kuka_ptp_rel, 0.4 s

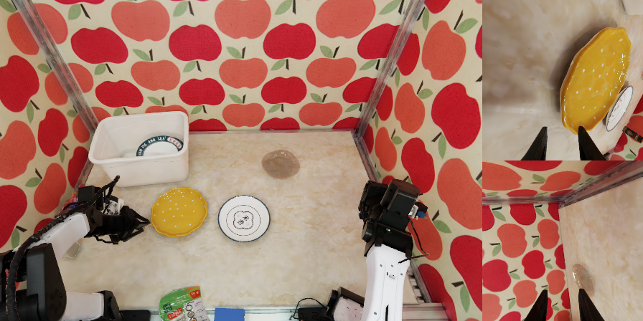R joints -28 48 39 -19 -12 84, 288 -413 220, 86 -22 -46, -45 11 -89, 32. L joints 13 77 37 -32 35 -29, 268 264 57, 37 -50 -78, 46 -64 62, 33. Camera -140 -54 858, 64 0 -76, -1 -100 -1

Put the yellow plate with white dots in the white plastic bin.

R: GRIP(32.8)
L: PTP_REL {A1 0.01, A2 0.02, A3 -0.05, A4 0.18, A5 0.03, A6 0.00}
L: GRIP(33.5)
